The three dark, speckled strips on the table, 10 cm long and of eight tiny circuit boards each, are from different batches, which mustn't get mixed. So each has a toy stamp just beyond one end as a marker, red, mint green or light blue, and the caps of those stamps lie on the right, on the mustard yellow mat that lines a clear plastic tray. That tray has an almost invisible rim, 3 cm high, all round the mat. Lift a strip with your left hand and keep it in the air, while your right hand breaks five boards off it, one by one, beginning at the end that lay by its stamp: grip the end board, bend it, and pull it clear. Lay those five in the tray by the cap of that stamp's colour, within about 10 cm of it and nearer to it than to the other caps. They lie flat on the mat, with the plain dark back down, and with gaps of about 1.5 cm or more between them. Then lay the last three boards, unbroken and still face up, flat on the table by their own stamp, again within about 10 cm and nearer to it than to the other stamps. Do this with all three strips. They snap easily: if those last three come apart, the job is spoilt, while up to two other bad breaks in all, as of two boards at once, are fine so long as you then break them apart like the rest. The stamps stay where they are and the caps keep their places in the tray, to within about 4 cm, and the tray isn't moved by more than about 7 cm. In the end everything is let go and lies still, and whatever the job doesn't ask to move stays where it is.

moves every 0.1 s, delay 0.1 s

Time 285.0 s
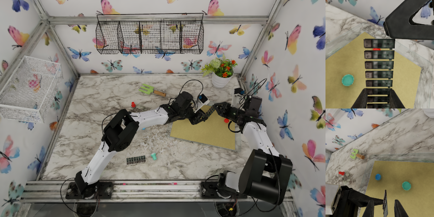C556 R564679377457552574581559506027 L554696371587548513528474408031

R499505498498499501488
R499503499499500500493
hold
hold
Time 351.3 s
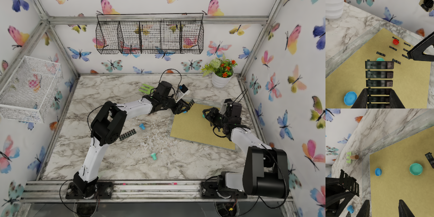C556 R553691377461557572569570482040 L532695386587547514528474408031

R471445515525477475509
R474449513523480477505
R479470518516488484500
R482489523510494490500
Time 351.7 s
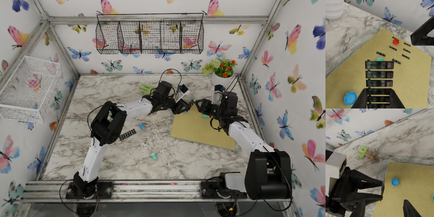C556 R543677382455549574584552516050 L532695386587547514528474408031

R485501529506499495500
R487501534505501498500
R495505521502503499500
R503511508499504499500
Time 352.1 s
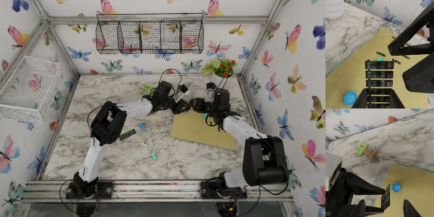C556 R538683388454553571586547520050 L532695386587547514528474408031

R504506501499504499500
R503505500500503500500
hold
R501499502
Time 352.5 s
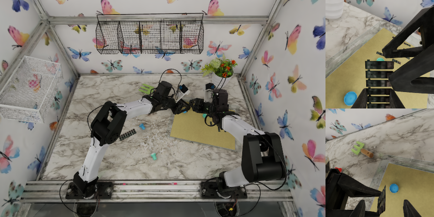C556 R538686388455554571587546519050 L532695386587547514528474408031

R500497503
R500497503
R501497503
R501498502
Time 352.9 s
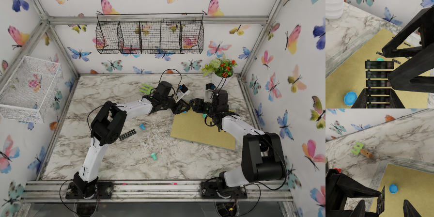C556 R539685389456554572587546519050 L532695386587547514528474408031

hold
hold
hold
hold
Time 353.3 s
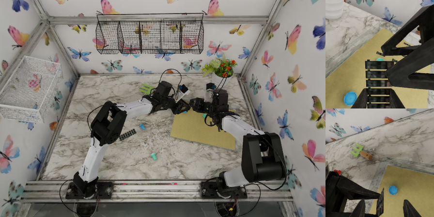C556 R539685389457553573587546518050 L532695386587547513528474408031

R499500499494505508460
R500500500489511516460
R500500500490510514469
R499500500493507510490
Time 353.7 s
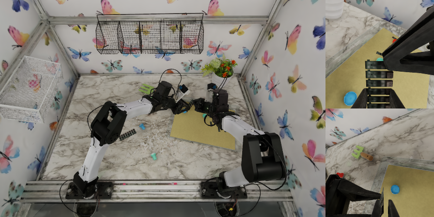C556 R539685389457553573584554511006 L532695386587547513528474408031

R499500499496503505500
R499500499498501503500
hold
R499500499493507510500
